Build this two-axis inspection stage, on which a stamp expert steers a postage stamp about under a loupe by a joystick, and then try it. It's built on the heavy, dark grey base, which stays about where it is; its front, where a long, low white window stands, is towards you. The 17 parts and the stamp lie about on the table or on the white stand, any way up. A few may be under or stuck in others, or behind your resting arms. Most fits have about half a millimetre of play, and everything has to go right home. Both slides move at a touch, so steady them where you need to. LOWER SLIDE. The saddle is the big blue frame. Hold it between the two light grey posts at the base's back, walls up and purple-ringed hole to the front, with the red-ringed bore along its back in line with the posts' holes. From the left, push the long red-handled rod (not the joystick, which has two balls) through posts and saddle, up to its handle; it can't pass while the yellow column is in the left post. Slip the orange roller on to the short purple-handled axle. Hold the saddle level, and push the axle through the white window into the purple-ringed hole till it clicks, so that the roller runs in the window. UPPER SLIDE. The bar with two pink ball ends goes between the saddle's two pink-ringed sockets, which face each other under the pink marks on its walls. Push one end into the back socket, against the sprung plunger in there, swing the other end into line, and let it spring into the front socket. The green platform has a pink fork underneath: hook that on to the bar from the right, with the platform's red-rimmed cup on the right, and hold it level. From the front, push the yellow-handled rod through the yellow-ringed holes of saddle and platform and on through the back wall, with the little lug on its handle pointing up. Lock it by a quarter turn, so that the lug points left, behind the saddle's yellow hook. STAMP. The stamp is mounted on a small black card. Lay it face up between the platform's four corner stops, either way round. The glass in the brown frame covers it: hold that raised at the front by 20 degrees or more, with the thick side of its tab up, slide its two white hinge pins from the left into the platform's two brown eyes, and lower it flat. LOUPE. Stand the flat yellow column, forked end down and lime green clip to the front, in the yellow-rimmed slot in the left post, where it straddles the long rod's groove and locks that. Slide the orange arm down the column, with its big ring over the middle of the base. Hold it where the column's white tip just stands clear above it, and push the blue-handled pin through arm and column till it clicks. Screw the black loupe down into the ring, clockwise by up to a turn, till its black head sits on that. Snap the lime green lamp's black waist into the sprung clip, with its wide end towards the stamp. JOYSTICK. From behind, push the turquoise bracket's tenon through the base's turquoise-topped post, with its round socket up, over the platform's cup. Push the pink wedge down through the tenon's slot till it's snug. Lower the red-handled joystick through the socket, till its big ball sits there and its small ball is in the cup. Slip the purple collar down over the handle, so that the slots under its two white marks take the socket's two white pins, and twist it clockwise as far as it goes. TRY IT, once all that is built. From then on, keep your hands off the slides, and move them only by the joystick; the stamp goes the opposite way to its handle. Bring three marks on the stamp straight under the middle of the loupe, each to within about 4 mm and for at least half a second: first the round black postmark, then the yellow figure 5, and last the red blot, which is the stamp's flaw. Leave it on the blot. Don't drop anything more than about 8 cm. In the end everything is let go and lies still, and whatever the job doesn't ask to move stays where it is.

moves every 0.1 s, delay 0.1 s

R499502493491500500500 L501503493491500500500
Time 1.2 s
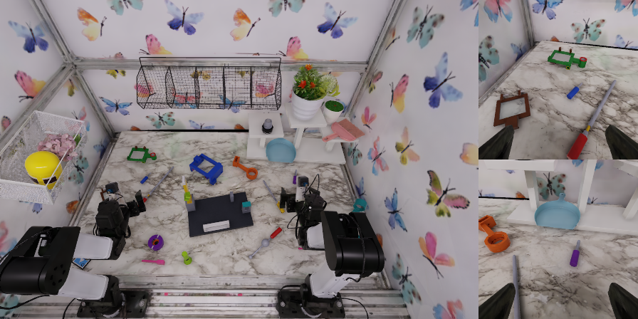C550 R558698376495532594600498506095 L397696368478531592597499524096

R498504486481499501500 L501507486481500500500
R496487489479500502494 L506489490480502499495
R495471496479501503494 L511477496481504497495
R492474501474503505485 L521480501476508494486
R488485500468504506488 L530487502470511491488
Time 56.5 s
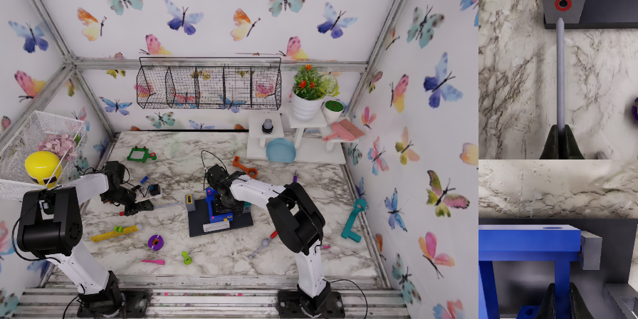C550 R493710363494597525598501520012 L419709360549587511520502402007

L501500497
hold
hold
hold
hold
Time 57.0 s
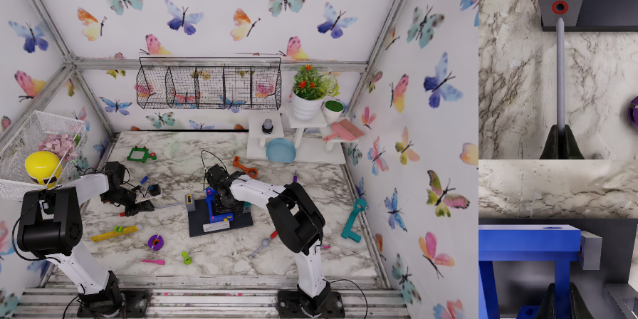C550 R493710363494597525598501520012 L419709359550586510520500402007

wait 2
L502500501500500501493
L505500501
L507500502500500502493
R501500501 L507500503501500503493
L504500504501499503493
L499500504502499503493
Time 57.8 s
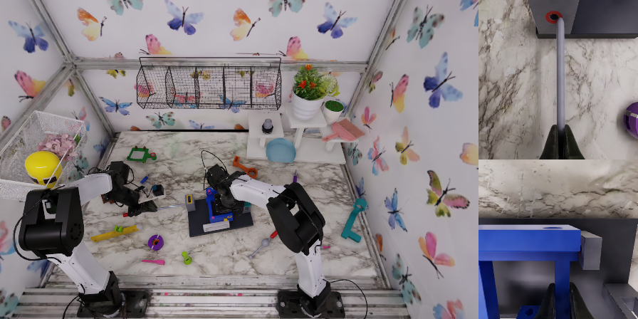C550 R493710363494597525598501520012 L422709359550586508519499402007

L496500505502499503493
L496499505503499503493
L496499505503499503493
L496499505503499503493
L496499504503500503493
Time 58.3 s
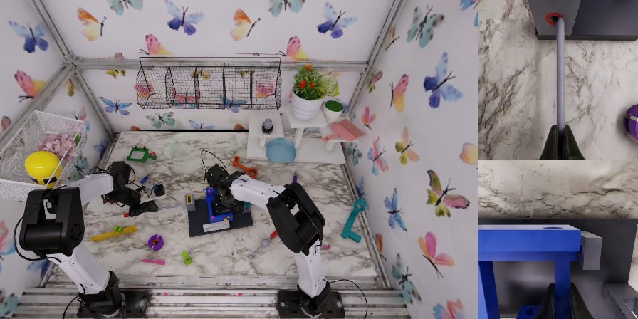C550 R493710363494597525598501520012 L423709359549587508520498402007

L497498503502500502493
L498498502
L499498501
L500497501
L500497501
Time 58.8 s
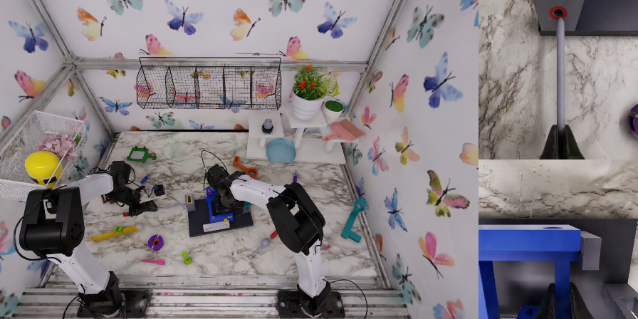C550 R493710363494597525598501520012 L422710359548587509520500402007

L500497501
L500497501
L500498501
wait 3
L500498501
L501497502500499501493
L501497502
L501497502
L500498502
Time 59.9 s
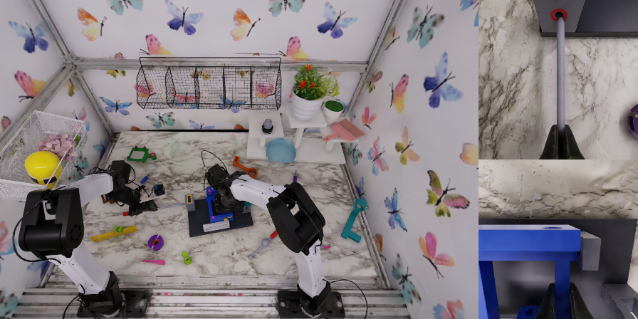C550 R493710363494597525598501520012 L422709360547588510520500402007

L499499502
hold
hold
hold
hold
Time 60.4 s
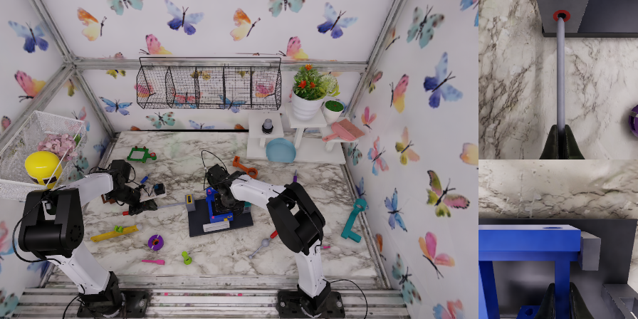C550 R493710363494597525598501520012 L422708360547588511521501402007

hold
L500500500500501502493
L500500501499501504493
L500500500499500504493
L500501500
L498502499
L498502499
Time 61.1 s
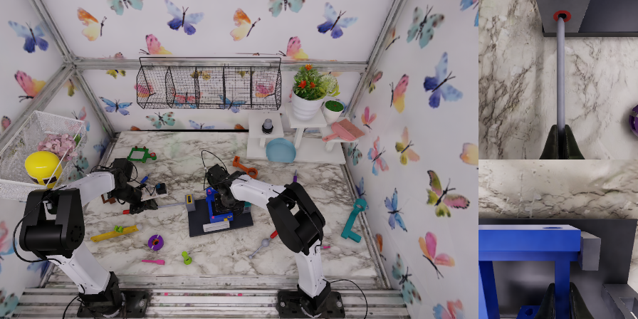C550 R493710363494597525598501520012 L422708360544589510520501402007

L499501499
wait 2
L499502499501500498493
L498502498501500496493
L498502498501500496493
L500502498501500496493
L501502498501501496493
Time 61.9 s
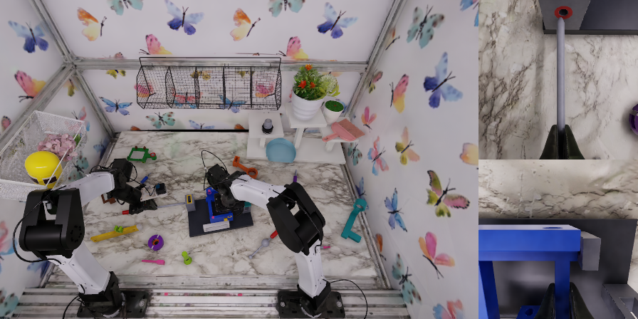C550 R493710363494597525598501520012 L422708360543590510521501402007

L502502498501501496493
L502501498501501496493
L502502498501501497493
L502501498
L502500500
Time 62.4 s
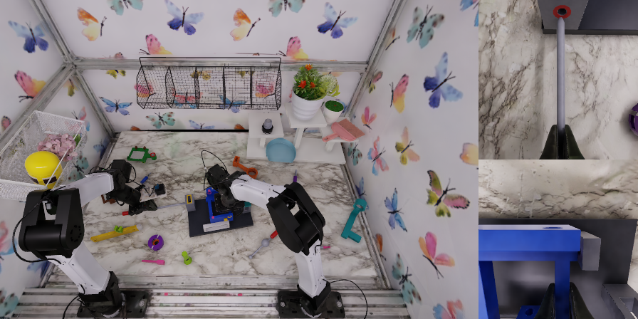C550 R493710363494597525598501520012 L422709360545589510521500402007

hold
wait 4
L502500500
L504500500
L505499500
L506499500
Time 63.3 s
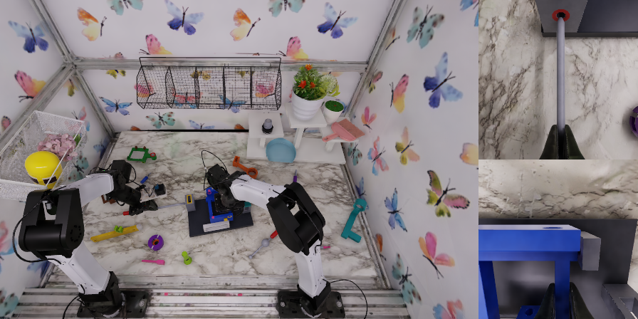C550 R493710363494597525598501520012 L422709360546588511520501402007

L507499501
L510499501
L511500501
L511500502
L511500502
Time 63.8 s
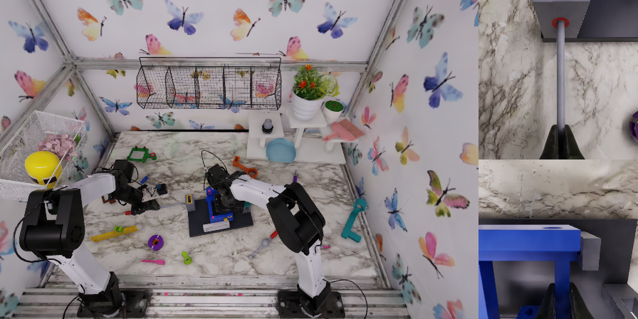C550 R493710363494597525598501520012 L424709360546588511520501402007

L510500502
L511500502
L511500502
L511500502
L511500503
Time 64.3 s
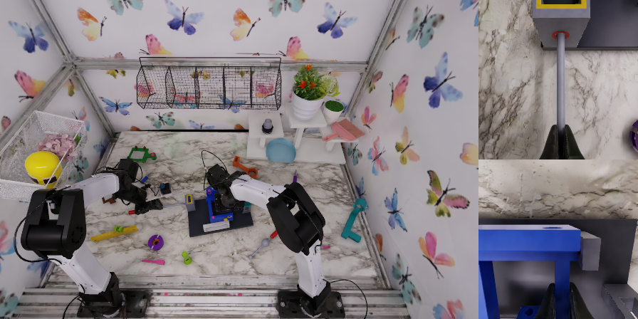C550 R493710363494597525598501520012 L427709361546588511520501402007

L511500503
L511500503
L511500503
L512500503
L512500503
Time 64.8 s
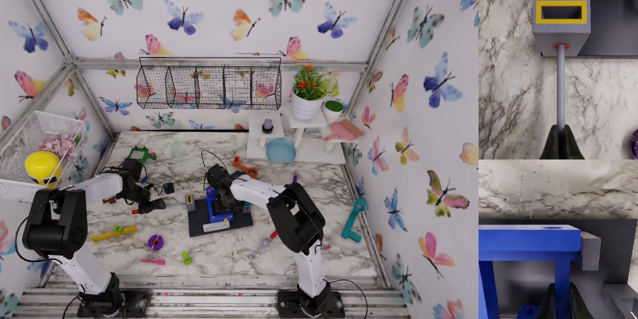C550 R493710363494597525598501520012 L430709361546588511521501402007

L512500504
L513500504
L512500504
L513500504
L514500504
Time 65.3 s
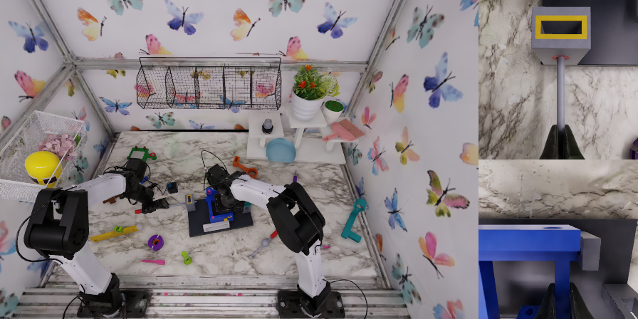C550 R493710363494597525598501520012 L433709362546588512521502402007

L515500505
L517500505
L519500505499501499493
L521500505
L523500505
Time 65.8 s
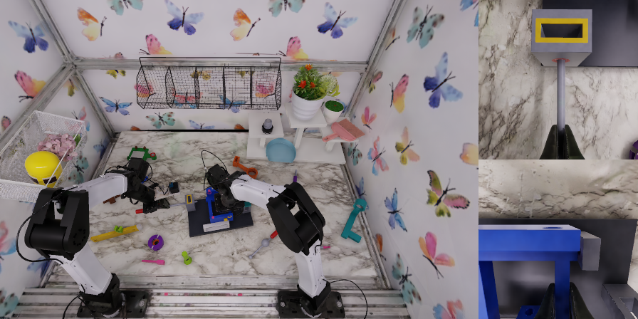C550 R493710363494597525598501520012 L434709362544589512522502402007

L500500500500500500493
L500500500
hold
L503500499
L500500498
L497500497500502497493
L495501497500503496493
L496500498500502497493
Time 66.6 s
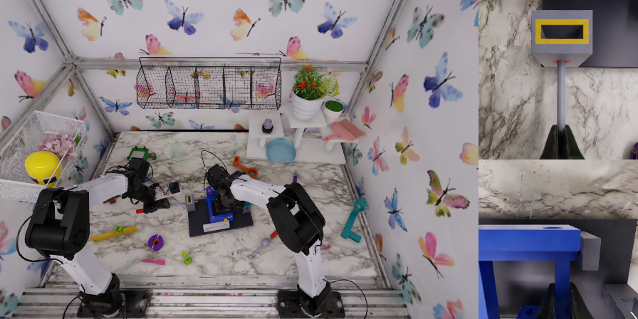C550 R493710363494597525598501520012 L433709362544589512521503402007

L500499498500502498493
L503499499
L503499499
L503499499
L503499499
L503499499
L503499499
L503499499
L503499499
L503499499
L502499499
L502499499
L502499499
L502499499
L502499499
L503499499499501500493
L505499498
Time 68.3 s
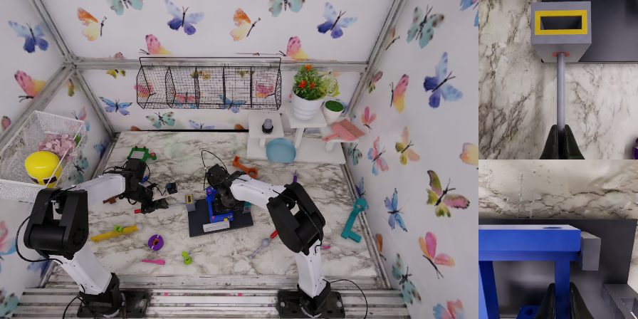C550 R493710363494597525598501520012 L432709362545588512520503402007

L504499499
L503500499
L503500499
L503500499
L503500499
L503499499
L503500499
L503499499
L504500499
L505500500
L505501500
L504501500
L506501500
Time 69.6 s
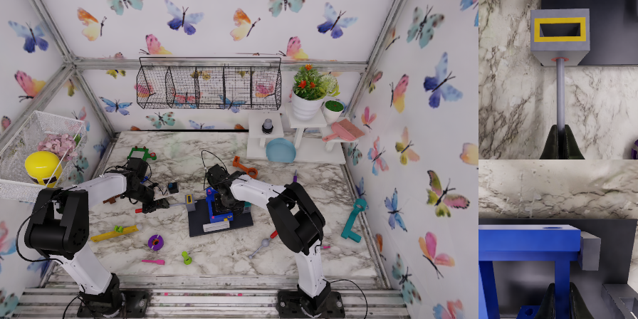C550 R493710363494597525598501520012 L433708362545588512520503402007

L509501501
L510501501
L512501502
L515501503
L517501503
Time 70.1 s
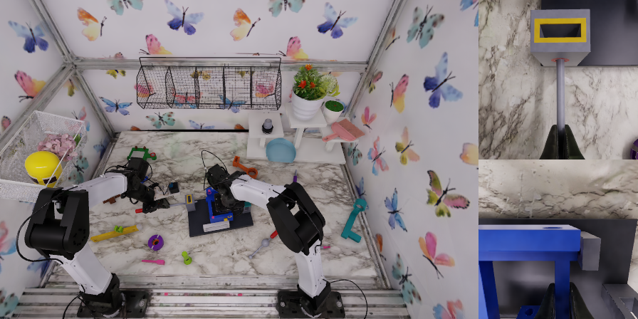C550 R493710363494597525598501520012 L434708362544589511520503402007

L500500500500500500493
L500500500500500500493
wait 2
L498500500
L495501500500500498493
L493501500500500497493
L493501500500500497493
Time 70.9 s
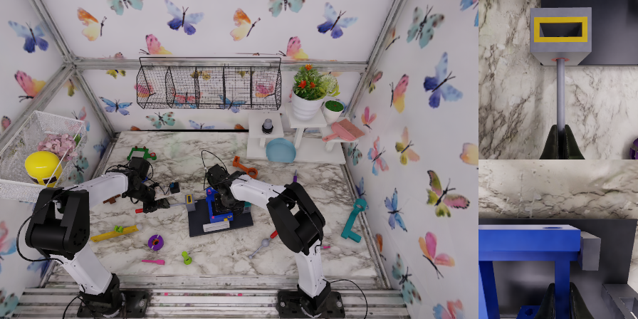C550 R493710363494597525598501520012 L434708362543590511520503402007

L494501499
L496501499
L496501499
L495501499
L495501499
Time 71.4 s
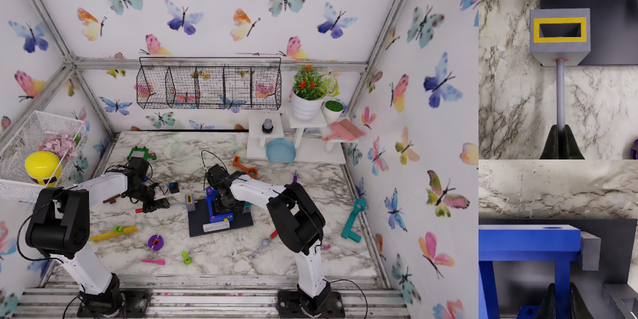C550 R493710363494597525598501520012 L433708362544589511519503402007

L496501498
L497501498
L497501498
L498501499
L498501499
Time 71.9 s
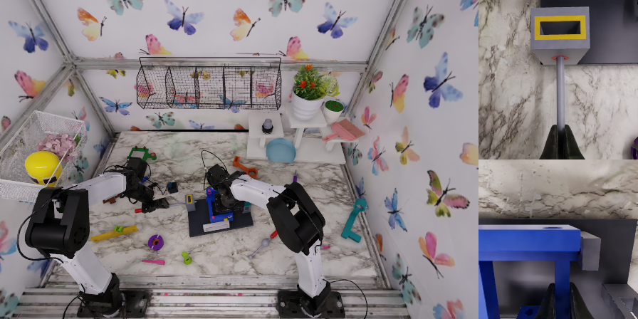C550 R493710363494597525598501520012 L433708362546588511519502402008

hold
hold
L498501499
L498501499500500500493
L498501499
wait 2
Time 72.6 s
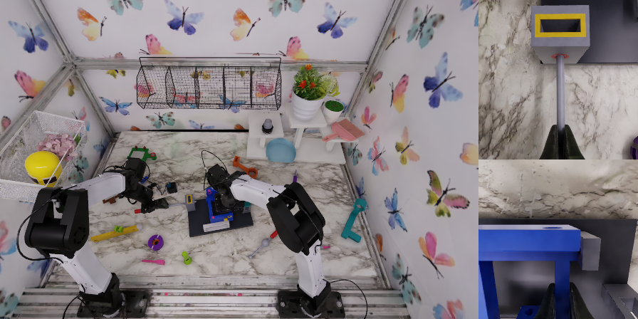C550 R493710363494597525598501520012 L433709362546588511520501402008

hold
L501500500
L503500500
L504500500
L503500501
L504500501500500500493
L505500501
L508500502
L510500502
L512500503
L514500503
L514500504
L514500503
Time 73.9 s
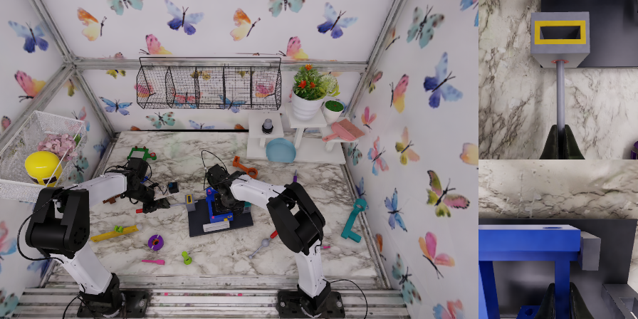C550 R493710363494597525598501520012 L434709362546588511520502402008

L514500504
L515500504
L515500504
L516500504
L518500505
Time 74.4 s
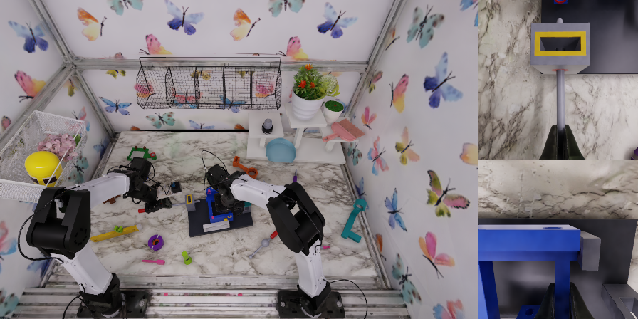C550 R493710363494597525598501520012 L436709362546588512520502402008

L520500505
L522500506
L500500500500500500493
L500500500
hold
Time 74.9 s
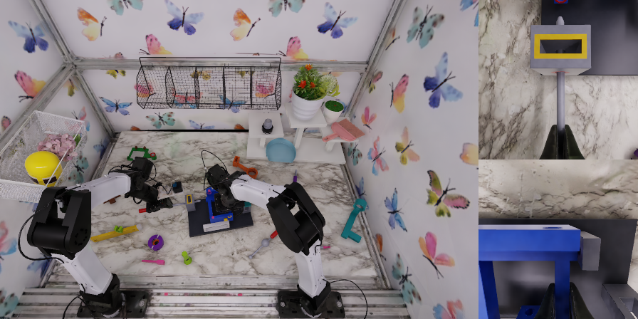C550 R493710363494597525598501520012 L437709363544589512520503402007

hold
L499500499
L496500499
L494500499500501498493
L495500499
L497500499
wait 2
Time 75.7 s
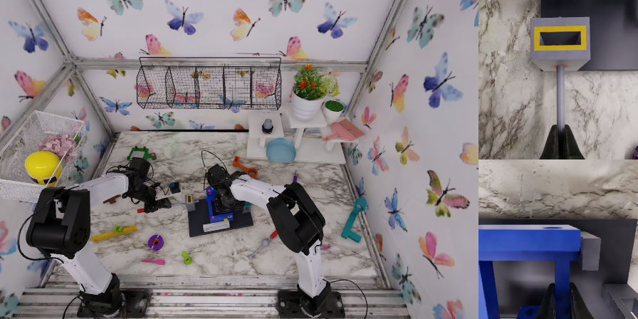C550 R493710363494597525598501520012 L435709363546588512519503402007

hold
hold
L501501499
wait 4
L503500499500501499493
L505501499
L506501500
L506501500
L508501501
L511501502
L512501502
L515501503
L516500503
L515500503
